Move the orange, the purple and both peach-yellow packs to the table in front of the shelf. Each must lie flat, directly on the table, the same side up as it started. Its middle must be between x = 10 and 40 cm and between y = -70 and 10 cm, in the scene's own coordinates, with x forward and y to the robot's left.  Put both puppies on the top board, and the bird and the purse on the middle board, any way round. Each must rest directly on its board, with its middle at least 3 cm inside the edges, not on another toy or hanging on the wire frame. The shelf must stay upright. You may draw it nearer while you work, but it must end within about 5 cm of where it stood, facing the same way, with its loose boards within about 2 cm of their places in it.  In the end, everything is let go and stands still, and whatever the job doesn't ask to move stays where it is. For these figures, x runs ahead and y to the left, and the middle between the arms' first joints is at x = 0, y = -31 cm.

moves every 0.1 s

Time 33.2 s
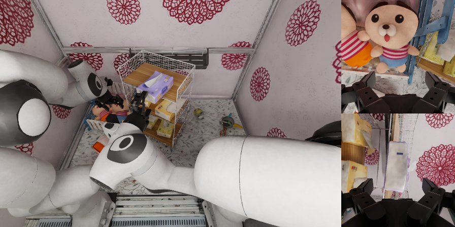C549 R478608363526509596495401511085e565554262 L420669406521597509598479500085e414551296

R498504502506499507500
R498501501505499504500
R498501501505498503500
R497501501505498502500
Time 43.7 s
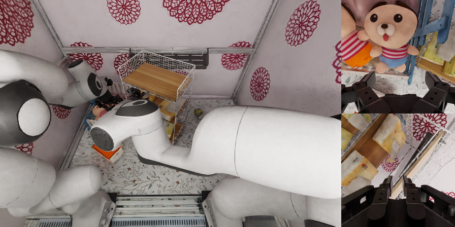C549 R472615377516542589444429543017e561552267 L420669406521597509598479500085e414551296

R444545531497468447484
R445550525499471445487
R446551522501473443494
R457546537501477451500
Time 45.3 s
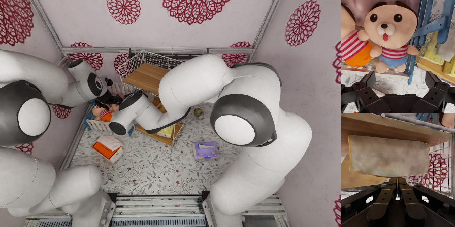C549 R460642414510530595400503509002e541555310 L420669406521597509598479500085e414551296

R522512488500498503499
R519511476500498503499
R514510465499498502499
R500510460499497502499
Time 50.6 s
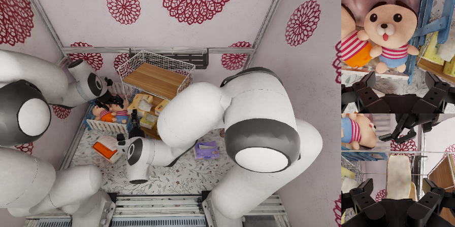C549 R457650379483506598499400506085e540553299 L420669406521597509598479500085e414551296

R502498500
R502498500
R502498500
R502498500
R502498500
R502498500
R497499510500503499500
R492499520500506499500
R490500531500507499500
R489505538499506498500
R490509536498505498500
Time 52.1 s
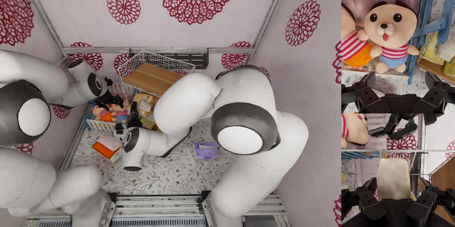C549 R455649392490505599500400505072e537556307 L420669406521597509598479500085e414551296

R494505501499500498460
R495504500499500498460
R495504499499500498460
R495503499499500498460
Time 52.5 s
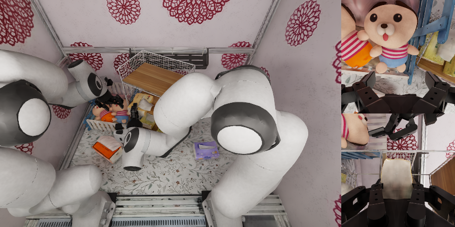C549 R455649392490505599500400505038e537556307 L420669406521597509598479500085e414551296

R495503498499500498462
R490495487499499498463
R486486477499498498463
R482485452499490498463
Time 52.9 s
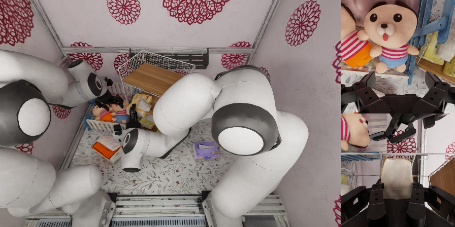C549 R453648389488505599500400505037e538555305 L420669406521597509598479500085e414551296

R482485431500482498490
R487490414498475500490
R496495406496470503490
R510508421487474514490
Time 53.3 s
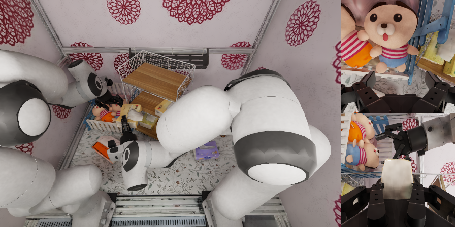C549 R444648366465510593500401510037e543552293 L420669406521597509598479500085e414551296

R523519439479479522490
R535541461475493518490
R541560475474503511490
R541576484479513498490
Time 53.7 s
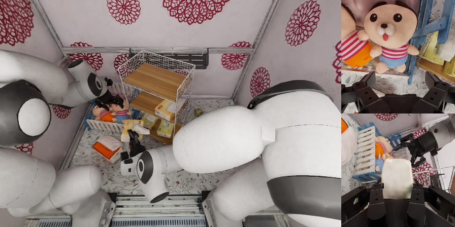C549 R452659353454522586514406532037e549551283 L420669406521597509598479500085e414551296

R539587489482520489490
R529593494486520486490
R521597499489517484490
R510591504492512487490
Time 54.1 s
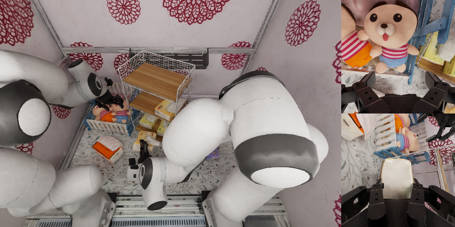C549 R463681352471536589512410541037e539554296 L420669406521597509598479500085e414551296

R504584509493509490490
R499569511495506493490
R495555510497503496490
R494537506498501498490
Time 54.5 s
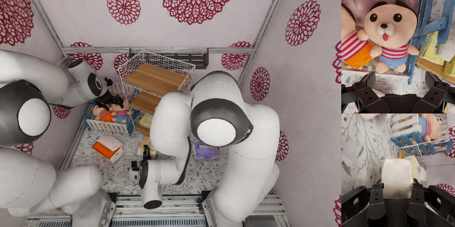C549 R465699355478542588508411544037e526563314 L420669406521597509598479500085e414551296

R493524502
R494514499500500500516
R494509499501500501516
R495508499501500501536
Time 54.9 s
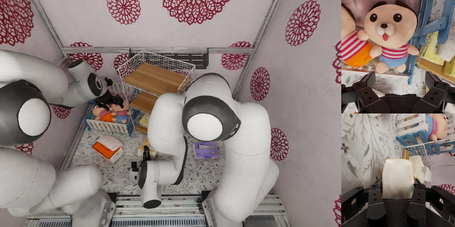C549 R464702355479542588507411545047e523566318 L420669406521597509598479500085e414551296

R496509499500501501530
R497510496500501500534
R497511492500501500526
R498510480500501500517
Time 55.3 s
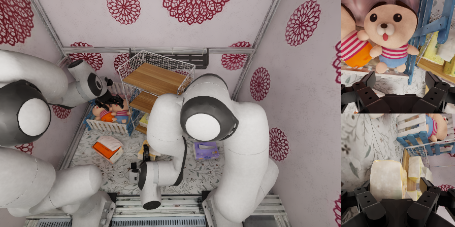C549 R464703355478542588507411544076e522567319 L420669406521597509598479500085e414551296

R498509469499501500509
R499506462
R499502458
R501493466
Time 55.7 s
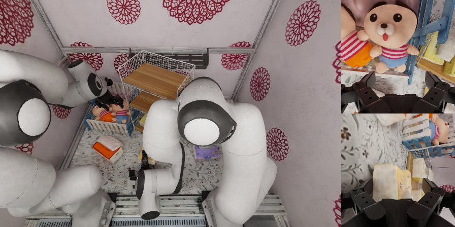C549 R463704346478543588507411545085e520568316 L420669406521597509598479500085e414551296

R503487475
R505488487
R506490495
R507493498
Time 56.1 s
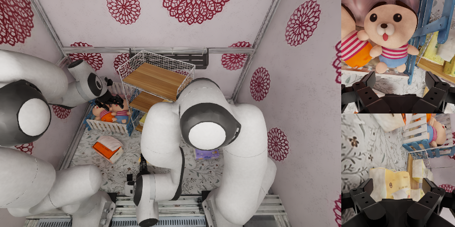C549 R461701341478543588508411545085e520566313 L420669406521597509598479500085e414551296

R507496498
R507498498
R507498497
R506498497
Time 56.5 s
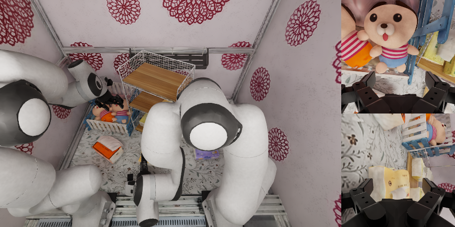C549 R462701341479543588508411545085e520566313 L420669406521597509598479500085e414551296

R504498498
R501498499
hold
hold
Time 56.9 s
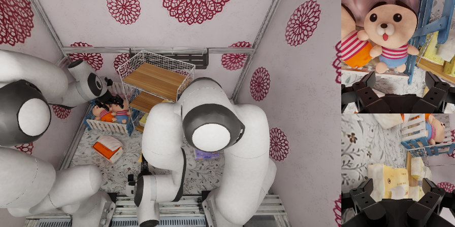C549 R463700340479542588508411545085e521565312 L420669406521597509598479500085e414551296

hold
hold
hold
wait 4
R501482502501500499500
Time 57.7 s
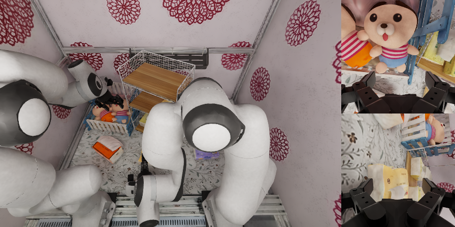C549 R463700340479542588508411545085e522565311 L420669406521597509598479500085e414551296

R502463503502500497500
R509439512510499486490
R516421520518497477490
R525416528525496467482
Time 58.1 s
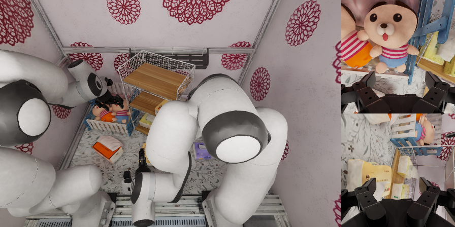C549 R465686343486537592493407536074e529558303 L420669406521597509598479500085e414551296

R530420532528495462489
R534423535530496457479
R535426537530497454488
R533426538523498448472
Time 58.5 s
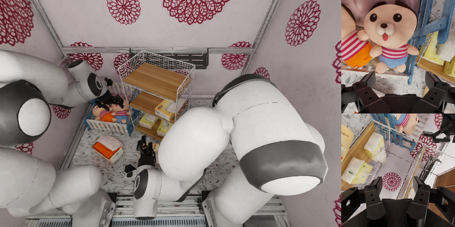C549 R472667352492517598457411512054e539553292 L420669406521597509598479500085e414551296

R530425539516501444481
R523430536503504445470
R517436531493508448477
R510445525484511453474
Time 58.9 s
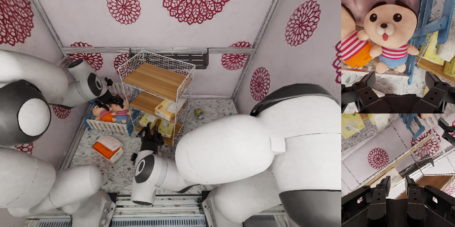C549 R480647363505512599414450510023e552551278 L420669406521597509598479500085e414551296

R503452521478514456483
R503462529476514462485
R505472539475514466493
R516489557481510477494
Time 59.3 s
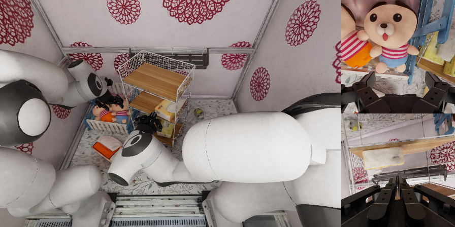C549 R483634370526526593405490529003e558551274 L420669406521597509598479500085e414551296

R526501570488507486500
R528514568493504493500
R525519562496502496500
R513523542
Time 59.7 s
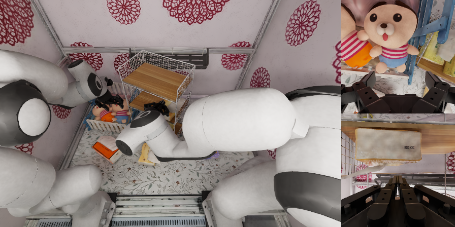C549 R493636388535530589407501536003e556550279 L420669406521597509598479500085e414551296

R503525526
R495523514
R492521509501498502497
R491515508501498503497
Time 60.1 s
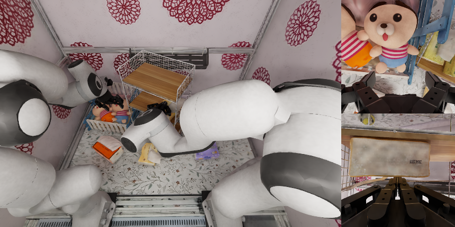C549 R494641391535531588407505535002e553550284 L420669406521597509598479500085e414551296

R491511509502499503500
R483509512501499503500
R476508516501500503500
R472508508501500503499
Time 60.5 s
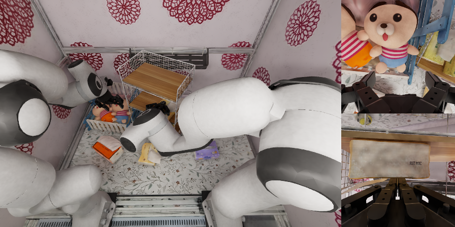C549 R492641392534531589406504534002e552550285 L420669406521597509598479500085e414551296

R471507499
R476507487
R481507478
R483507473501501503499
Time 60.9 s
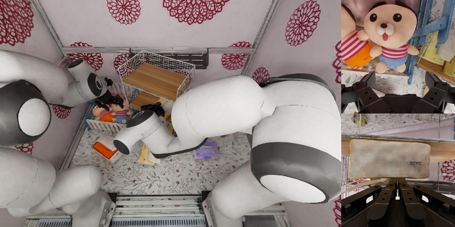C549 R486641390533531589406504533002e550550288 L420669406521597509598479500085e414551296

R483507471501502503499
R488505479501502503499
R492503488501502503499
R498492497501502503499
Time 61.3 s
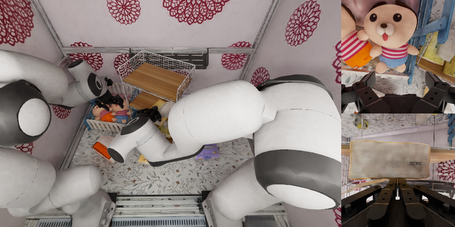C549 R482641383532531590406504533002e550550286 L420669406521597509598479500085e414551296

R502481502501503503499
R492482486503498507499
R482484470506492511499
R472490452509487517499
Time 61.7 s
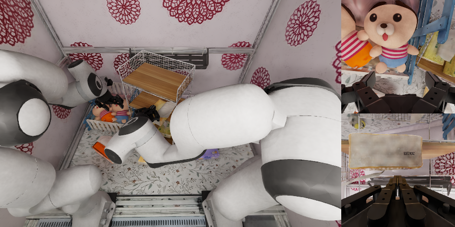C549 R479638380528531591405498530002e552550283 L420669406521597509598479500085e414551296

R468497439512484523499
R482504451515490534518
R496508469516497543518
R508512489516503551534
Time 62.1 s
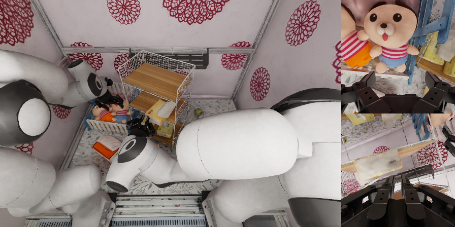C549 R472638365513525596407471520013e556551275 L420669406521597509598479500085e414551296

R513515501515506555525
R513516504515507557535
R513516505516508558527
R511517504516508558537
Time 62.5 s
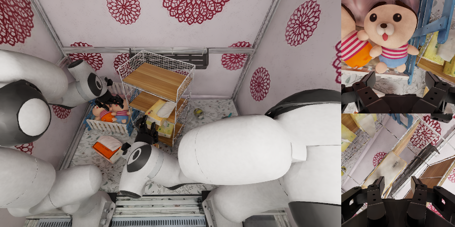C549 R477642365509515598443420518051e554551276 L420669406521597509598479500085e414551296

R509520503515508559528
R507519504513507551530
R504517504511505544521
R500513504508503529513
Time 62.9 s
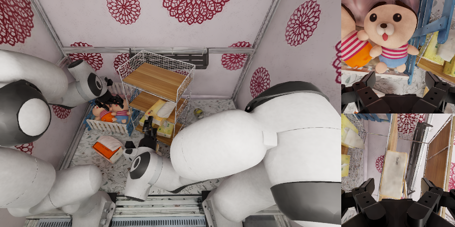C549 R481647365511508599487401510083e549551281 L420669406521597509598479500085e414551296

R497508504505501518500
R495505503503500510500
R494501504503499506500
R494500504503499505500
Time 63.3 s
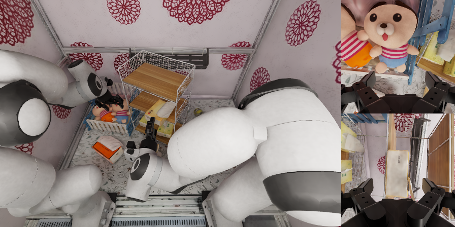C549 R481648365512508599496400508085e548551283 L420669406521597509598479500085e414551296

R494500504503499504500
R495502503502499503500
R496503502
R497502501
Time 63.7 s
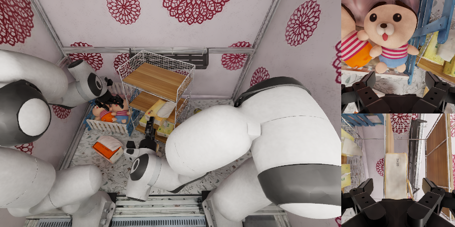C549 R480648366510506599499400506085e546551285 L420669406521597509598479500085e414551296

hold
hold
hold
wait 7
R498499512500504499500
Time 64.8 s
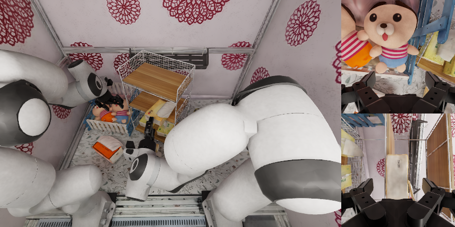C549 R479649366511506599500400506085e545551286 L420669406521597509598479500085e414551296

R495499524500507499500
R495501535499507499500
R495505542498506499500
R498509539497505498500
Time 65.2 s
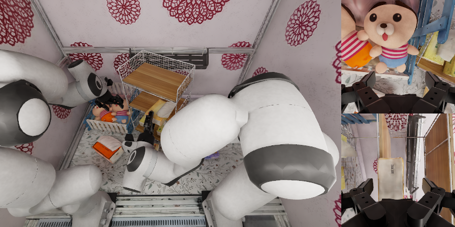C549 R479646372515504599501400504085e544552290 L420669406521597509598479500085e414551296

R500509533498503498500
R498508520498502498460
R496506509498501498460
R495505503498500498460
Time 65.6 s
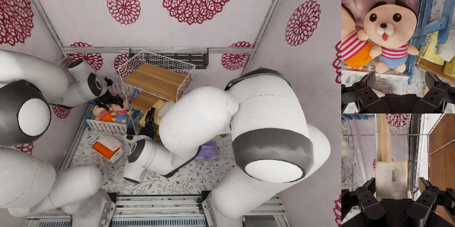C549 R480648380518505598501400504068e542552295 L420669406521597509598479500085e414551296

R495503500498500498460
R496503500498500498460
R496502499498500498460
R495502499498500498460
